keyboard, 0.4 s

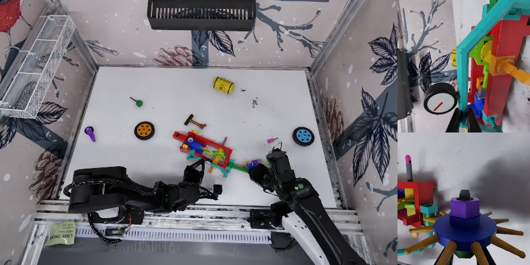R 201 841 250, -33 83 45, 78 50 -36, 25. L 3 814 285, 43 25 87, -11 97 -22, 9. Camera 908, -1 89 45, 100 1 0

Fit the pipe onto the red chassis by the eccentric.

R> z20 L> d1 x9
